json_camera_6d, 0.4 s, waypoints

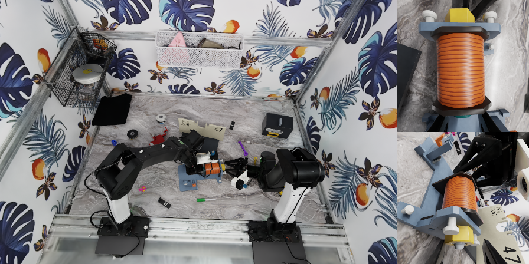R 134 163 957, -95 -13 30, -3 -87 -49, 43. L 9 171 945, 42 52 75, 12 78 -61, 33. Camera 936, 2 -56 -83
{"right": {"position": [0.134, 0.163, 0.957], "rotation": [-0.325, 0.471, -0.820, -0.034, -0.872, -0.488], "gripper": 0.043}, "left": {"position": [0.009, 0.171, 0.945], "rotation": [0.900, -0.347, -0.262, 0.123, 0.781, -0.612], "gripper": 0.033}}

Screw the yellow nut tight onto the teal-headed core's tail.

{"right": {"position": [0.126, 0.166, 0.960], "rotation": [-0.343, 0.461, -0.819, -0.034, -0.877, -0.479], "gripper": 0.044}, "left": {"position": [0.014, 0.172, 0.951], "rotation": [0.898, -0.348, -0.270, 0.125, 0.789, -0.601], "gripper": 0.032}}
